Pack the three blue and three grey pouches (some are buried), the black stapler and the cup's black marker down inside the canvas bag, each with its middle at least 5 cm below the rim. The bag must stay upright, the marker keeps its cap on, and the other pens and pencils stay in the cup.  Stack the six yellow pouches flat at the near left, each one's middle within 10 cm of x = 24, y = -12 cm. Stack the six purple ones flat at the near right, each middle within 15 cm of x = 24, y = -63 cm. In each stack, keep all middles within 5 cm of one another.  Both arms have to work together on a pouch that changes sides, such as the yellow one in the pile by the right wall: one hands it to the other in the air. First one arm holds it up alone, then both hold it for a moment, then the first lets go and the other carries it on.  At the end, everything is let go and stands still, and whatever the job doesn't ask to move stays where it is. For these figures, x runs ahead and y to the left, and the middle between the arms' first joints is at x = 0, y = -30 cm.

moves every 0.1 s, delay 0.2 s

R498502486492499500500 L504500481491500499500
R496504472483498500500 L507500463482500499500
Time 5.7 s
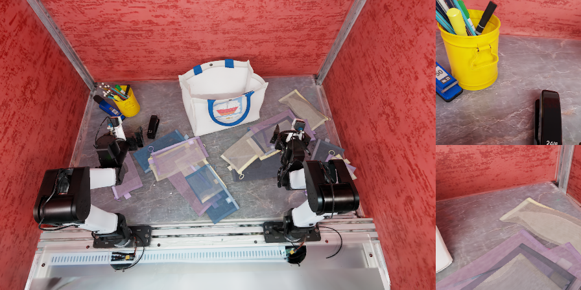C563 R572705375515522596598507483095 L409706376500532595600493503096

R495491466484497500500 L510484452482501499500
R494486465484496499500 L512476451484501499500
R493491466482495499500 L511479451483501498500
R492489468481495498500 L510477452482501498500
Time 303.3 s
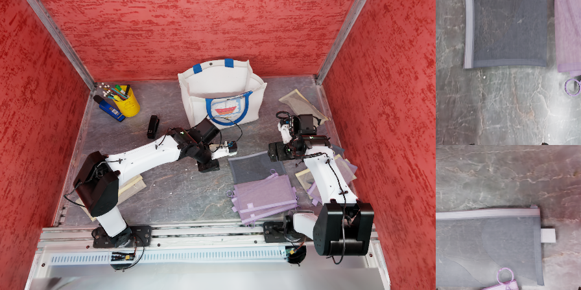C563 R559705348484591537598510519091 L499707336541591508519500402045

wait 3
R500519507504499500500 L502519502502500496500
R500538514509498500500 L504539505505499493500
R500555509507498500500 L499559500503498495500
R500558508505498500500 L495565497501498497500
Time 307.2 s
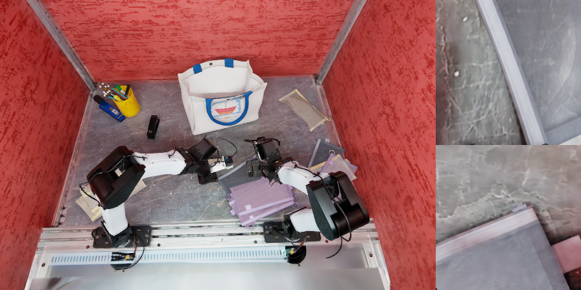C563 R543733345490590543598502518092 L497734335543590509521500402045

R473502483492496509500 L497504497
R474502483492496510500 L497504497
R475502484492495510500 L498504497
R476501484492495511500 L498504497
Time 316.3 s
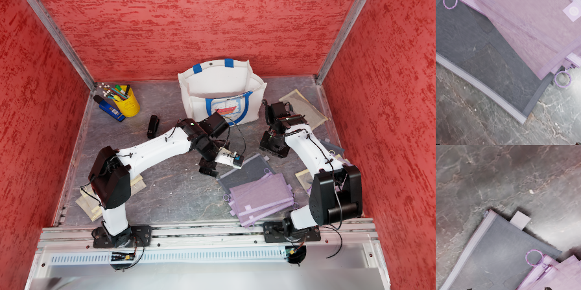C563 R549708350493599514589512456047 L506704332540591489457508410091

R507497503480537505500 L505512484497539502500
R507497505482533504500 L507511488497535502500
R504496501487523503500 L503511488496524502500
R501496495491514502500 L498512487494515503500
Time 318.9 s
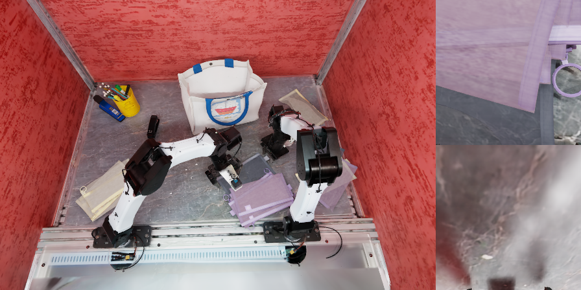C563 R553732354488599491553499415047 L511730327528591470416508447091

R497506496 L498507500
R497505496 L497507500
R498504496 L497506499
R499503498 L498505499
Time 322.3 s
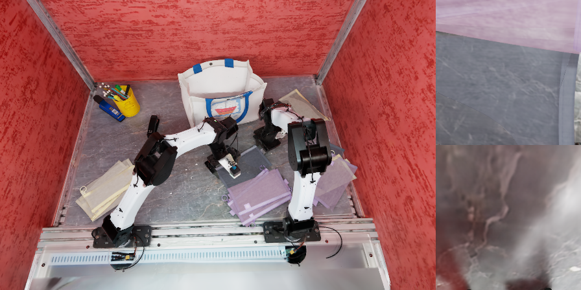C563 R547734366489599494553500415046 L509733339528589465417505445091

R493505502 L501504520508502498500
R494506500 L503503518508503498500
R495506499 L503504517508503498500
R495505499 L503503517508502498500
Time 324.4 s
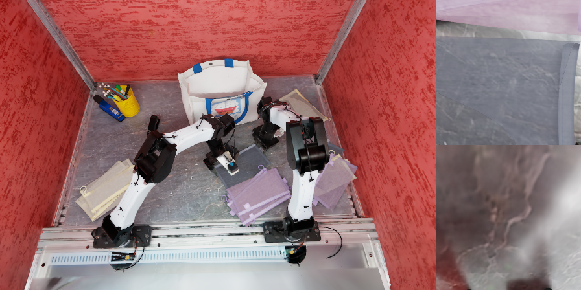C563 R546734367489599494552500415046 L508733341534585460417507445086

R500503499 L524435515520507455487
R499503499 L526427517524501455480
R500503499 L529421521526496455486
R499503498 L529428520527496460480
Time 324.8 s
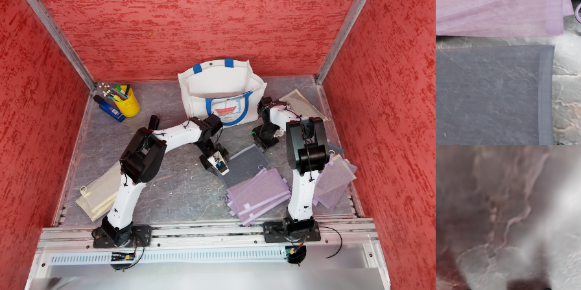C563 R546734367489599494552500415046 L505730340550577462419526447063

R499503498 L529434520527496465486
R497503496 L532438521525497475476
R495503494498499502500 L534437522523497484483
R493503493497499503500 L535436523523498488466
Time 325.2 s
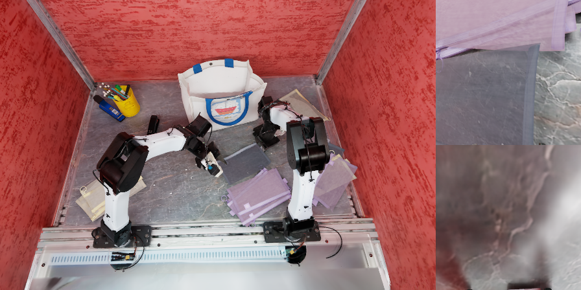C563 R547734369492600496552501414046 L504722340567570475430549448037

R493503492497499503500 L529441513519499493475
R492503492496499504500 L518456505511498497484
R492503491496499504500 L503493494497495507500
R492503491496499504500 L500500495495497505500
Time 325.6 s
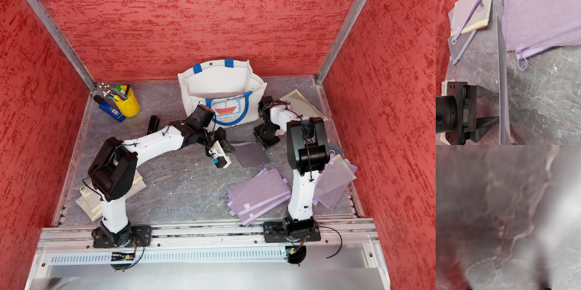C563 R548734369493600497552501414046 L516701348579561494441573466002

R492503491496499504500 L502497496496497504500
R492503491496499504500 L501498496496498504498
R492503491496499504500 L500499495496498504498
R492503491496499504500 L499499494496498503498
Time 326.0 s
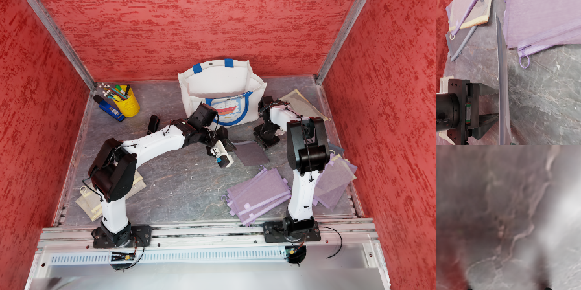C563 R548734369492600497552501414046 L517701349578562494440572464002

R492503491496499504500 L499499493497498503498
R492503492496499504500 L499500493497499503498
R492503492496499504500 L499500493497499503498
R493503492496499504500 L499500493497499503498
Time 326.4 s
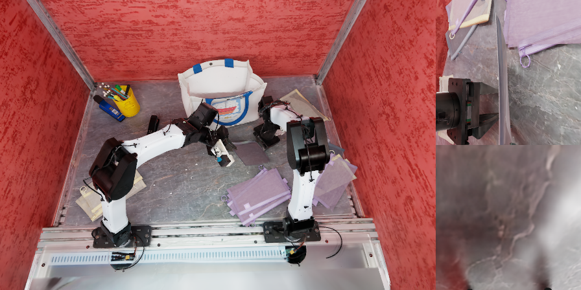C563 R548734369492600497552501414046 L517701349578562494440571463002

R493503492496499504500 L499499494498499502498
R493503492496499504500 L498499495
R493503492496499504500 L497500496
R493503492496499504500 L497500496
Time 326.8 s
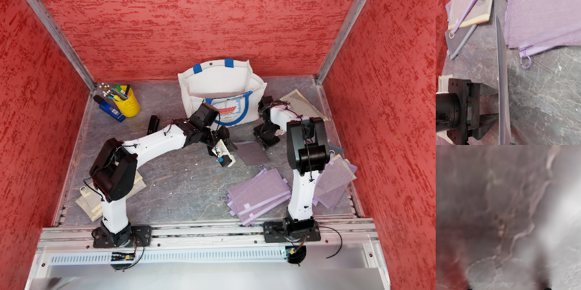C563 R548734369492600497552501414046 L518701348577563494440571462002

R493503492496499504500 L497500496
R493503492496499503500 L497500496
R493503492496499503500 L497500497
R493503492496499503500 L498501498
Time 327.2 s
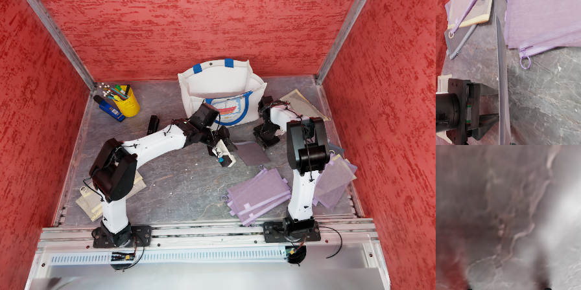C563 R548734369492600497552501414046 L518700348577563494440570462002

R493503492496499503500 L498501499
R493503492496499503500
R493503492496499503500
R493503492496499503500
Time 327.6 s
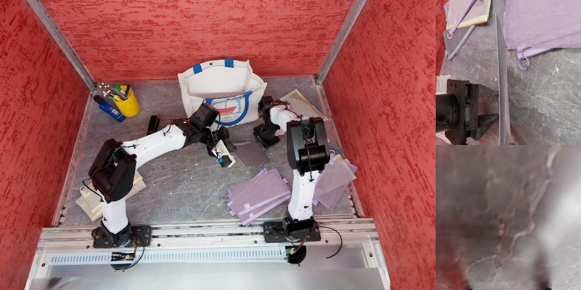C563 R548734369492600497552501414046 L517700348577564494439569461002

R498496488495498503500 L494496495498500501498
R504489485493498503500 L489491491497501502498
R509477483493498503500 L488477490496500503498
R517465486494498501500 L490463492496500502498
R523450494498500499500 L492447493495498498498
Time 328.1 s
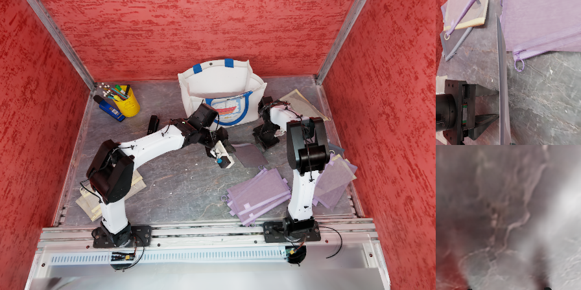C563 R547733367490599493552499415046 L515700345575565492438567460002

R526437502502502498500 L494434493495496494498
R539439487502516491540 L495416491495495490498
R553447468500528483540 L496402491496494486498
R563457449496537478523 L496392494498493483498
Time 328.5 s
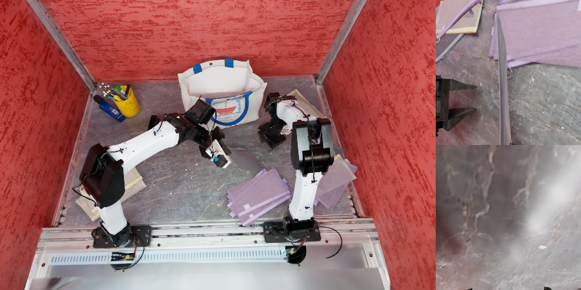C563 R553722366489599490549496413065 L510689340571569488435558450002

R566463440493541476500 L494392495499492482498
R566466439493542476500 L492394503500489482498
R565466439494542476500 L490397510501487482498
R565466439495542475500 L488403527502482483498
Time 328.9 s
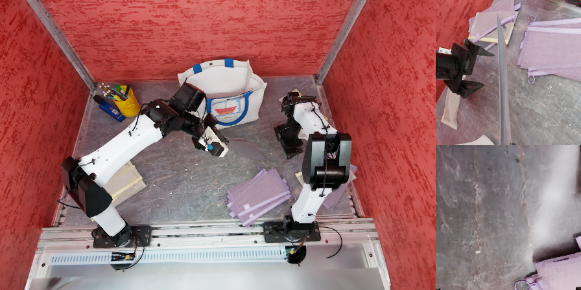C563 R568713353501599487517487402088 L508664338578562493445562444002

R564466438495541475500 L485409541503478483498
R563467437494540474500 L483428560502473486498
R562467435494540474500 L484452577500470489498
R561468434493540474500 L486482586496470493498
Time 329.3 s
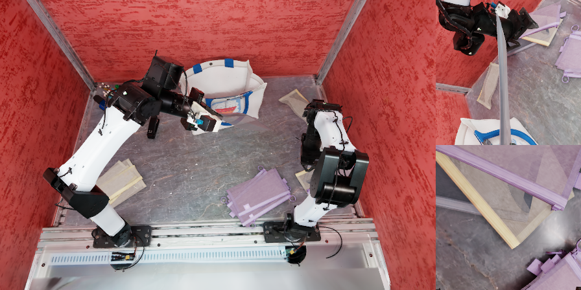C563 R587706337513597480472484405088 L502636344585551510466569437002

R560467434493539474500 L486498588494472495498
R558468434493538476500 L485502578495475495498
R555469435493537477500 L485499570497478494498
R537474454495525483500 L488494554499483494498
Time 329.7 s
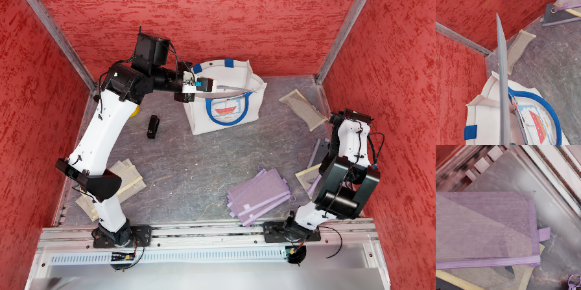C563 R608700318521592466428491431088 L495634371579552533491563423002

R519478474497512489500 L492490545502486493498
R507481490498503493500 L497498535501490495498
R504483493499500494500 L500508530499493497498
R504483492499500494500 L502520532497494498498
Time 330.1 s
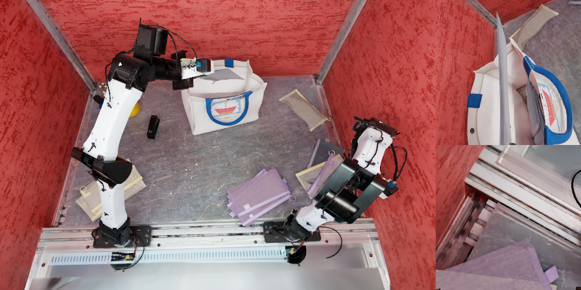C563 R616698308521589458415496448088 L491637382573554541503557418002

R504483492498500495500 L502529536496493499498
R504483492498500495500 L501535537495492500498
R504483492498500495500 L502537538495492500498
R503486493499500495500 L503539539495492500498
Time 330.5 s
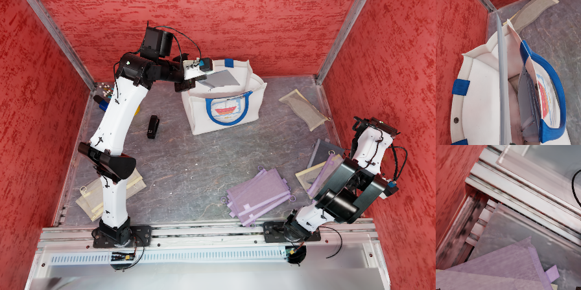C563 R616697308521588458415496448088 L490649388568562539508547412002

R502490494499500497500 L502541539496492500498
R501495496 L501538538497492499498
L501535537499492499498
L503529538501493498498
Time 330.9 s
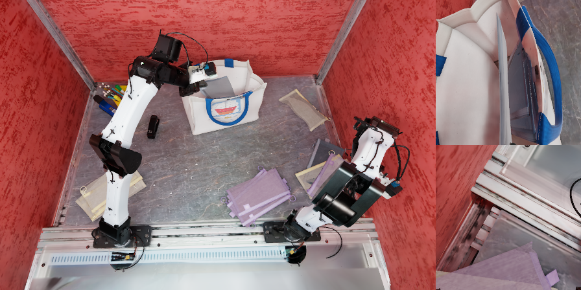C563 R617693307525587458415499448088 L490663393563570535512536407002

R500502501 L504528537502494497498
R500502501 L505524532502495497498
R500502501 L506518526502497497498
R500502501 L506509521503498496498
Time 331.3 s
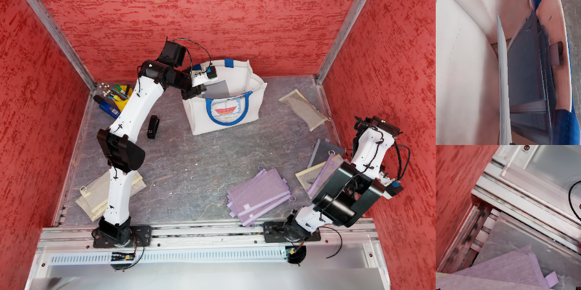C563 R617693307525587457415499448088 L488675399558574535517530406002

R500502501 L506504518504499496498
R500502501 L506498516505500496516
L507496515506500495516
L506496515506500495513
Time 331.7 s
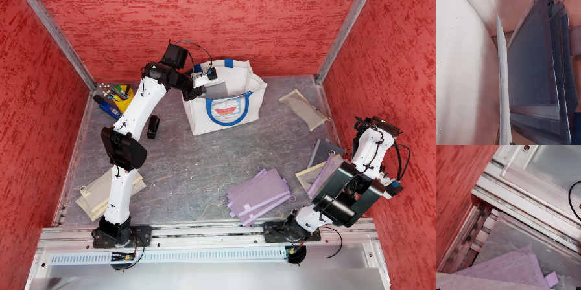C563 R617693307525587457415499448088 L488680401556575534519528406005

L506495516506501495500
L507491515507501495500
L506491513506501496500
L504493510505501497500
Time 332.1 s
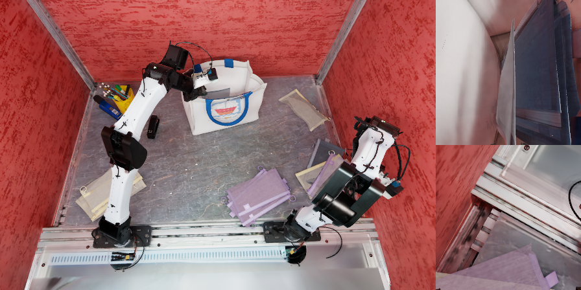C563 R617693307525587457415499448088 L489681402557575534520528406017

L503492506504501497500
L498475494505502497500
L494460482506503497500
L488447470508503497500
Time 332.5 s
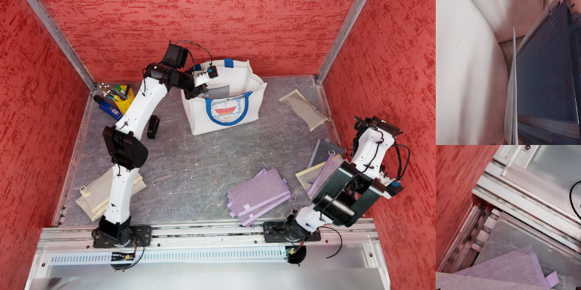C563 R617693307526587458415499448088 L490680405559572537521531407017

L484430462511503496500
L483419460516502495500
L483419462519501494500
L482431461519499492500
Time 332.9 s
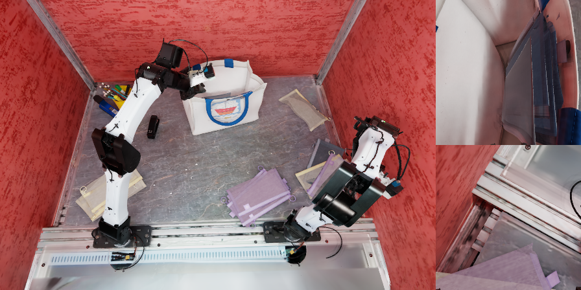C563 R617693307526587458415500448088 L486667397561568540520535408017

L482440461519497491500
L507476464507499492488
L532503468497500494488
L552528473489501496495
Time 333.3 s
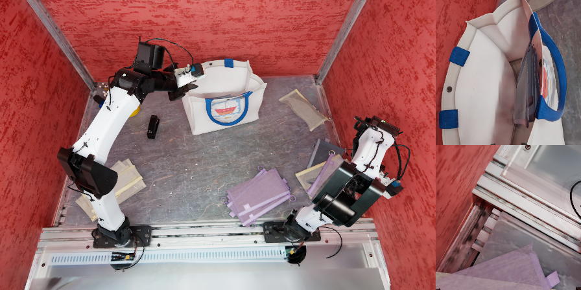C563 R617693307526587458415500448088 L481652385565558548523546414014

L559546473485501498500
L556551479485497499500
L553552485486494499500
L553551488488491498500
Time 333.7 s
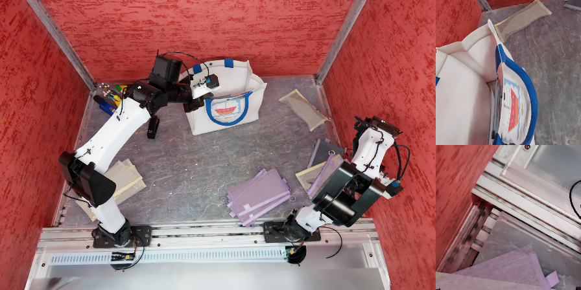C563 R617693307525587458415499448088 L500660374571559538520535409002

L554549490490489497500
L554550493491488496500
L554550496491487494500
L553552501491487491500
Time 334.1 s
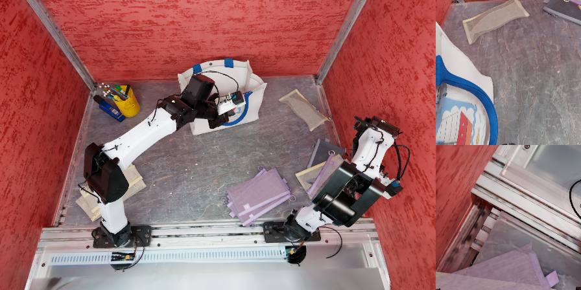C563 R617693307525587458415499448088 L519677368571562532523522405002

L553553505490487489500
L546560512489489489500
L540565517488490490500
L526540515492493492500
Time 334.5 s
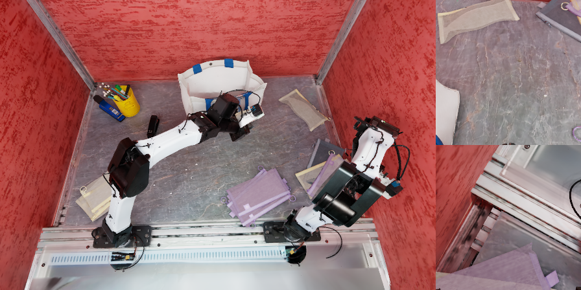C563 R617693307525587458415499448088 L534694367573561531531511406002

L516510510497495493500
L510483506502497493500
L509472505504498493500
L506477503503499495500
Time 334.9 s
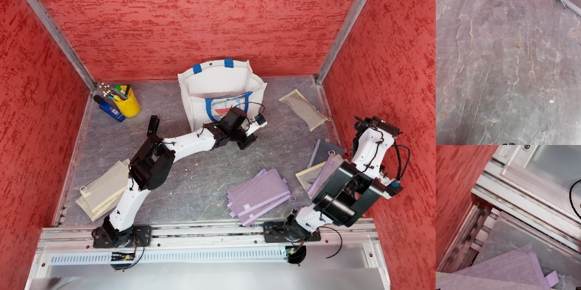C563 R617693307525587458415499448088 L540714370572563528537499407002

L504481502503499497500
L503484501502499498500
L502486500
L501488500
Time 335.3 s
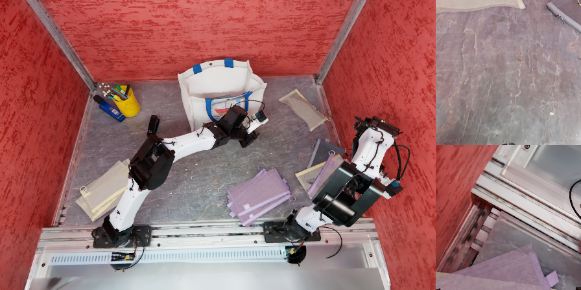C563 R617693307525587458415499448088 L542711371574560530538499408002

L500491499
L500492499
L500494500
L499498500
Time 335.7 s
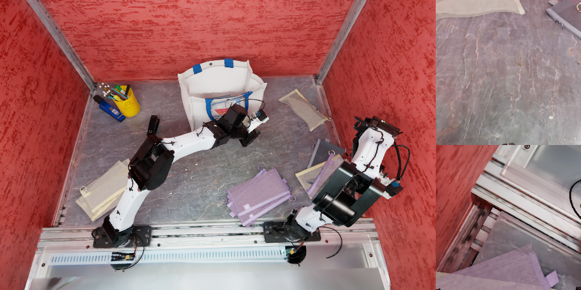C563 R617693307525587458415499448088 L542709371575559531539499408002

L498502500
L498504500
L498504500
L498503499
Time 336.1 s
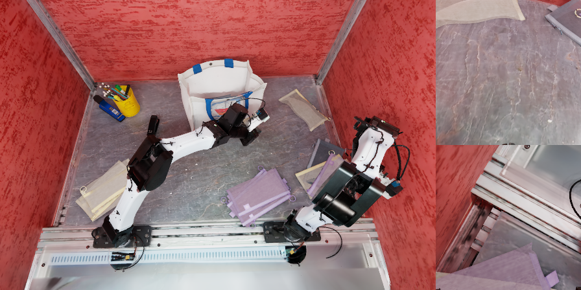C563 R617693307525587458415499448088 L543707372575558532539500408002

L499503499
L499503499
L499503500
hold
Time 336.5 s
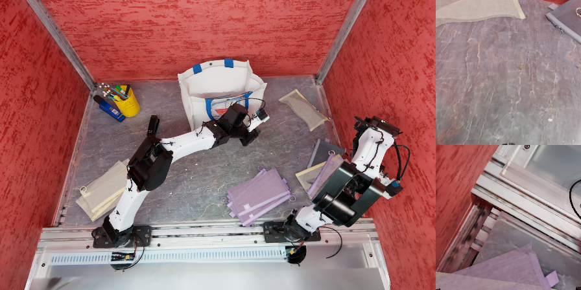C563 R617693307525587458415499448088 L542707371575558532539500408002

hold
L500502500
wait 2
R508519505502493497480
R516539510505486495480
R518553509505482494489
R522552510507480492500
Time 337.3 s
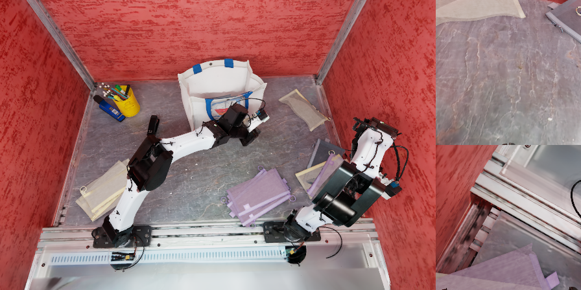C563 R616700306525587457417496445069 L542707371575559531539500408002

R523548510507480491500
R524547509507481490500
R522541507506484491500
R520536505504487492500
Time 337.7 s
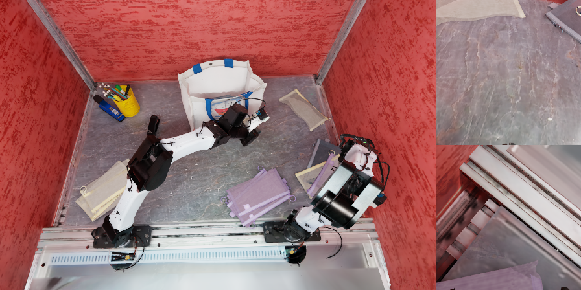C563 R617720304530588463428496431068 L542707371575559531539500408002

R517526502502492494500
R513521498500496496500
R512510500500498495500
R511502502501498495500
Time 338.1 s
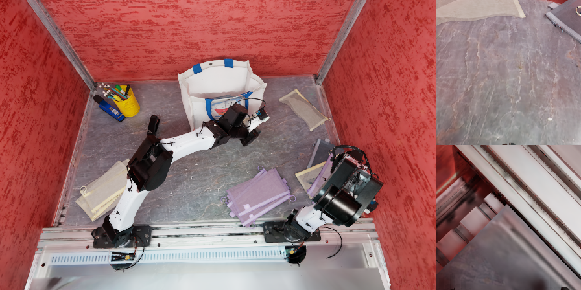C563 R618731302533588467434497425068 L542707371575559531539500408002

R510498504501498495500
R509497502500499496500
R507497501500499496500
R507497501500499496500
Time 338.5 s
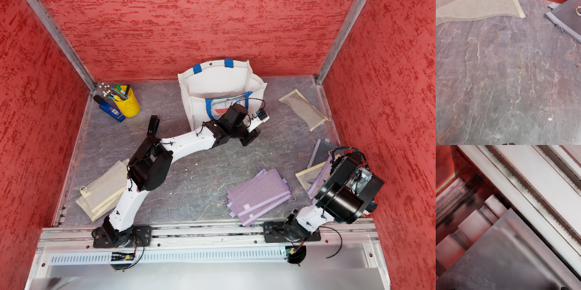C563 R619733302534588468435498424068 L542707371575559531539500408002

R506497501500500497500
R505497500
R503498500
R502498501
